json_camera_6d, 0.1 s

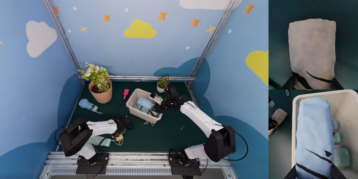R 144 130 809, -58 28 76, 52 -59 61, 45. L -136 326 863, -19 38 90, 89 -33 32, 49. Camera 882, 1 -66 -75
{"right": {"position": [0.144, 0.130, 0.809], "rotation": [-0.628, -0.753, -0.199, 0.519, -0.595, 0.615], "gripper": 0.045}, "left": {"position": [-0.136, 0.326, 0.863], "rotation": [-0.420, -0.864, 0.278, 0.887, -0.327, 0.325], "gripper": 0.049}}

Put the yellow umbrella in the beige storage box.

{"right": {"position": [0.130, 0.128, 0.842], "rotation": [-0.643, -0.736, -0.212, 0.448, -0.587, 0.674], "gripper": 0.000}, "left": {"position": [-0.134, 0.322, 0.859], "rotation": [-0.422, -0.860, 0.287, 0.888, -0.328, 0.322], "gripper": 0.008}}
